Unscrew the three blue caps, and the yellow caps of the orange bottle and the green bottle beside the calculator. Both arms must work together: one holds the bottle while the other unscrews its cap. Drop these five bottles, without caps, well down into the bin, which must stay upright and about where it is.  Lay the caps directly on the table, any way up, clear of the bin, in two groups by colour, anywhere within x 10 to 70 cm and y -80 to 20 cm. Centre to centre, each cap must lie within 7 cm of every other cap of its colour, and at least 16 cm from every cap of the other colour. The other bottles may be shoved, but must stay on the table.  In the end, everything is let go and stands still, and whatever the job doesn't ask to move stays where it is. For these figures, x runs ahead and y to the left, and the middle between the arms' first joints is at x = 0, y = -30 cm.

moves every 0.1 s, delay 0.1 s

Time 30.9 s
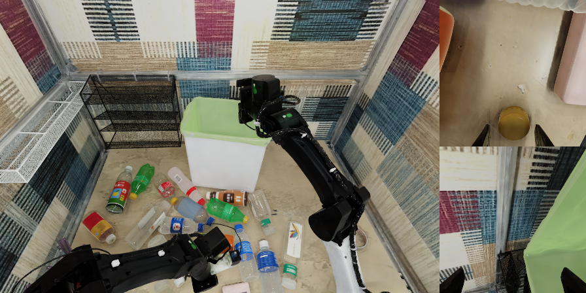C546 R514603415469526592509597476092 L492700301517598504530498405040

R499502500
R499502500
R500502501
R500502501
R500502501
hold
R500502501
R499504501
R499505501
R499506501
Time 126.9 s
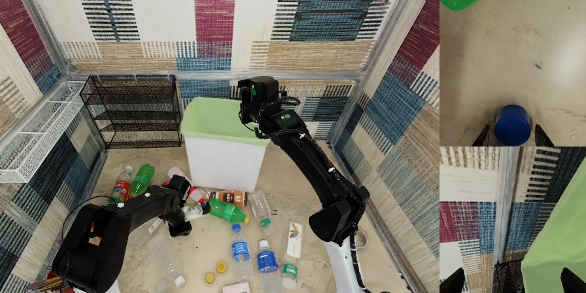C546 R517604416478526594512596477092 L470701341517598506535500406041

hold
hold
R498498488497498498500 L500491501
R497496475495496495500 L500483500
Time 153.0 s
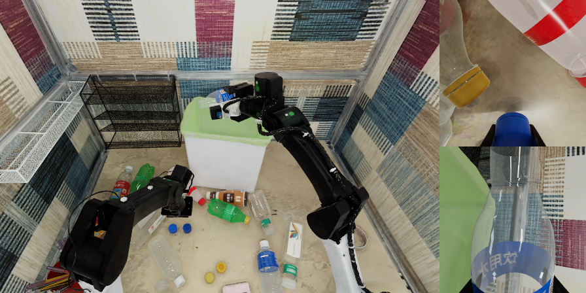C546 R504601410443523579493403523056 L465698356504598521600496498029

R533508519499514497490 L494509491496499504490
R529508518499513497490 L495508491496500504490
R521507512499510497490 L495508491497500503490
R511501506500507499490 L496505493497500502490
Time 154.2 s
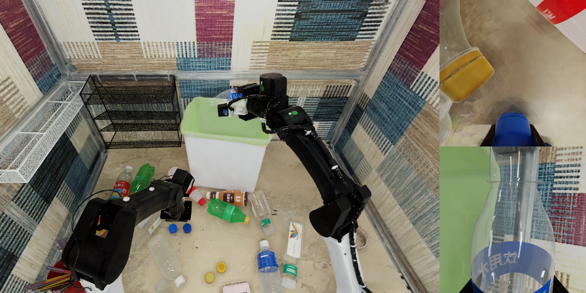C546 R513604416455526585493404526056 L463700353501599517600500498029

R498494497 L501498503
R498494497 L501498502
R499494498
R500494498
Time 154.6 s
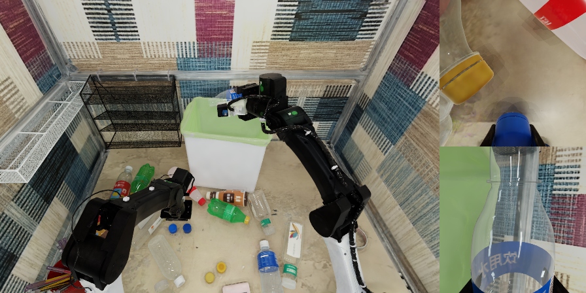C546 R513604416455526585493404526056 L464700354501598518600499498029

R501494499
R501494499
R501494499
R501494499
R501495499
R500497499
R500499500500500500538 L500500500500500500514
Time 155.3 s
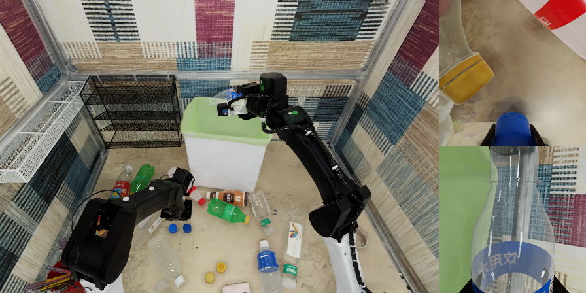C546 R513603416455525585493403525056 L464700354501598518600499498029

R500499500500500500538 L500500500500500500513
R500500500499500500531 L500500500500500500511
R500505501
R499509502
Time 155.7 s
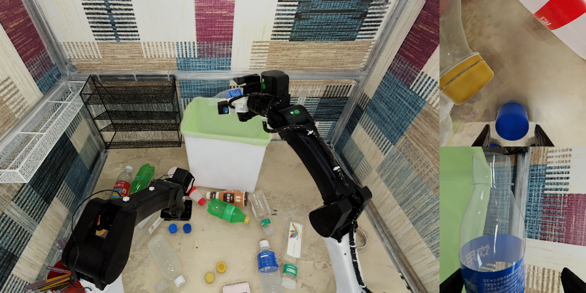C546 R513599415454523586494403523092 L464700354501598518600499498040

R498515504497500499500
R498516504497500499500
R498515504497500499500
R499505502
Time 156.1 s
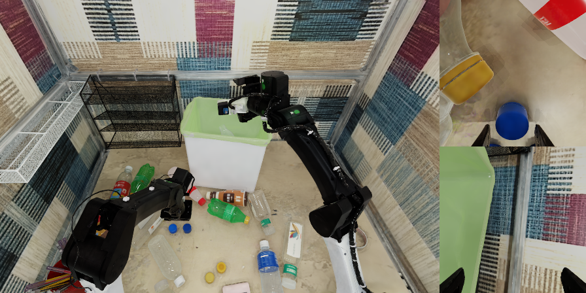C546 R513603415455526585493404526092 L464700354501598518600499498040

R500498501
R500498501
R500498501
R500498501
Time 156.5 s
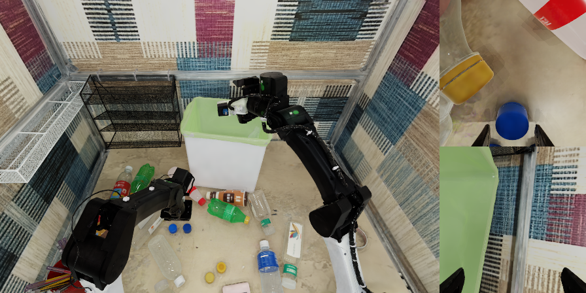C546 R513603415455526585493404526092 L464700354501598518600499498040

R500498501
R500498501
hold
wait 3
R500502501
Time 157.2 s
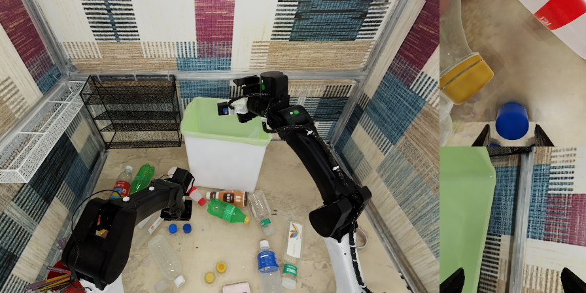C546 R513602416455525585494403525092 L464700354501598518600499498040

R500502501
hold
R503497494 L500492500
R506493487 L500484500
R510488479 L500471501
R515475469 L500460500502500499500
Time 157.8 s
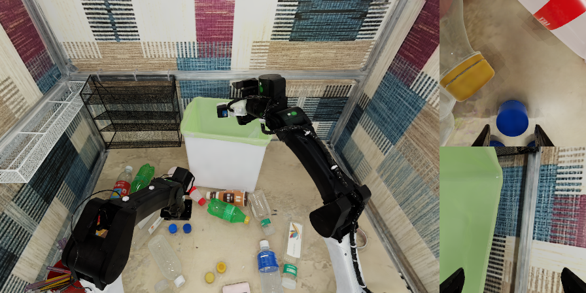C546 R513608415455531584491405530092 L464698354500599517600500498040

R520459460505500503500 L500451497504500497500
R523454455507500503500 L499446494507501495500
R519461464507500503500 L499457493506501496500
R517471466506500503500 L500460489507502494500
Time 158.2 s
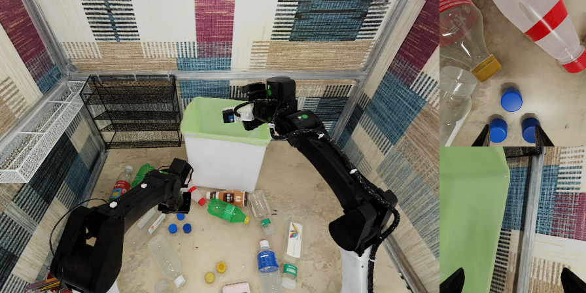C546 R518601405455529584492404528092 L464684354503597522600498498040

R517482466504500502500 L500461485507503493500
R516491468 L500464484507503493500
R517487467 L499464477507503493500
R517483466504500502500 L498469471506503494500
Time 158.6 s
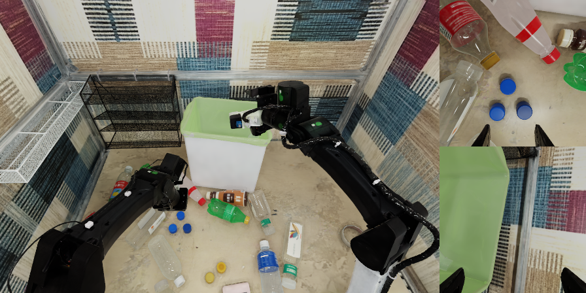C546 R522601397455528585492404528092 L464671351509595531600492496040

R517486465503500501500 L497473469505503494500
R516487467503500501500 L498473465506503494500
R515490471503500501500 L498475465506503494500
R513494475 L498479465505503495500
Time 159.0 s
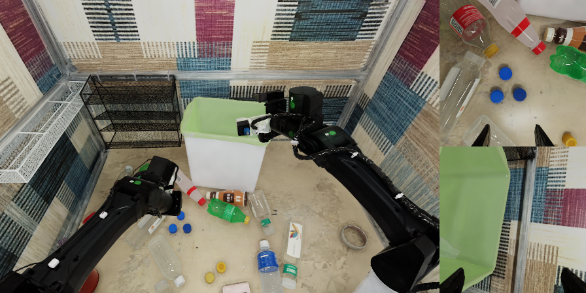C546 R527600389455527585492404527092 L463662342514591538599487494040

R510494480 L500485473503502496500
R508494483 L501490476502502496500
R508494484 L501495479501502497500
R508494484 L500496479501502497500
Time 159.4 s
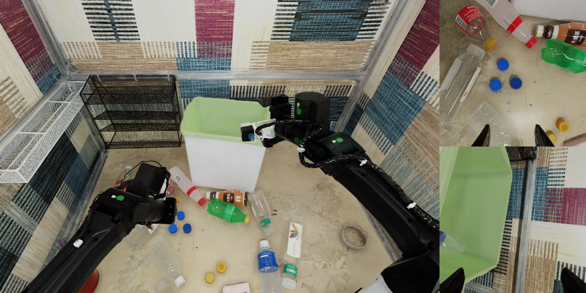C546 R528601385455527585492404527092 L462656335518589541598485491040

R508493484 L500495482501501497500
R507492485 L501496485501501497500
R507493486 L501497486501501497500
R505493488 L502500490
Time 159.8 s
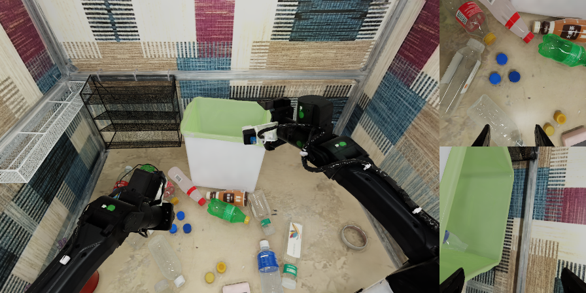C546 R529601383454527585493404527092 L462654331519588543598483490040

R506493488 L501499490501501497500
R506493488 L502499490501501497500
R507494487 L502498488501501497500
R506493487 L502499490501501497500
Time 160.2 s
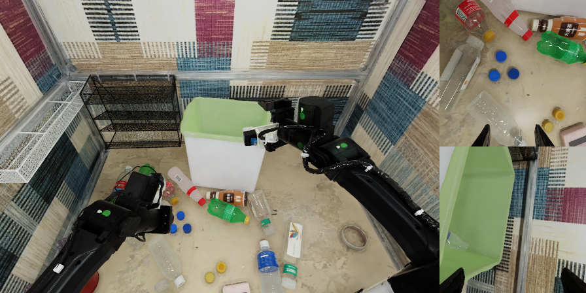C546 R530601383454527585493404527092 L462653329520588544598482490040

R505493489 L502500493
R505493490 L502502495
R504493490 L502502497
R504494490 L502502497
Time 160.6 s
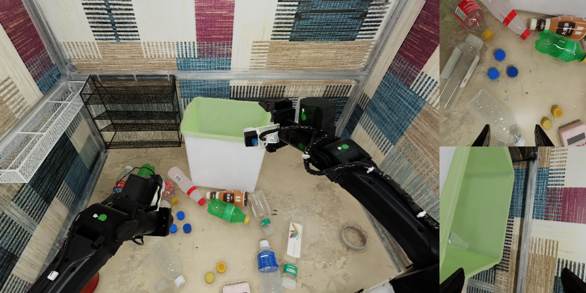C546 R530601382454527585493404527092 L462653328521587544598482489040

R504493492 L502502497
R503495495 L502501498
L502499500
R499503501 L502499501
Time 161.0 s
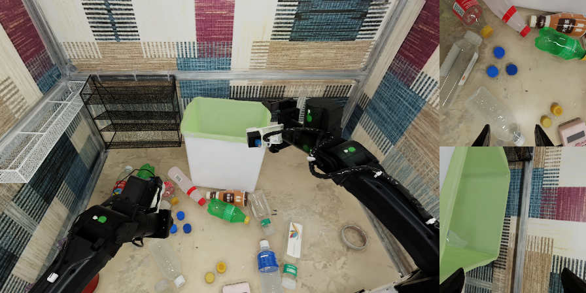C546 R531598380454525585494403524092 L462653326522588543598481489040

R500504501 L501499502
R500503501 L501499502
R500503501 L501499501
hold
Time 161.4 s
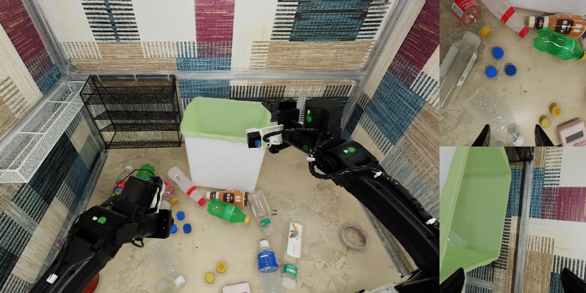C546 R531599380454525585493403525092 L462653327523587543597480489040

hold
hold
hold
hold
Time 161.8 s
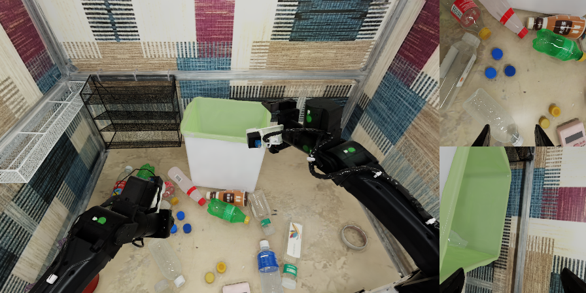C546 R531599380454525585493403525092 L462653327523587544597480489040

hold
hold
hold
hold
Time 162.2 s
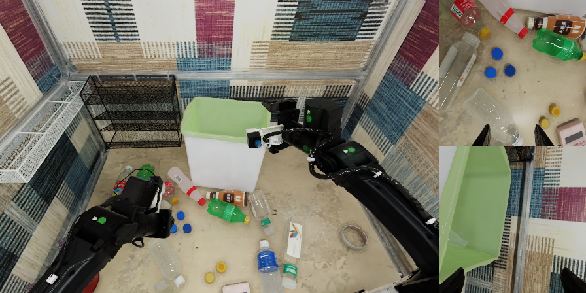C546 R531599380454525585493403525092 L462653327523587544597480489040

hold
hold
hold
hold
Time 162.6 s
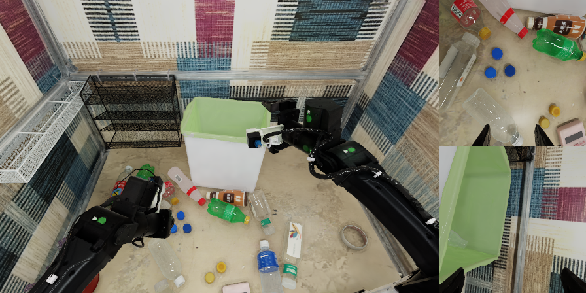C546 R531599380454525585493403525092 L462653327523587544597480489040

hold
hold
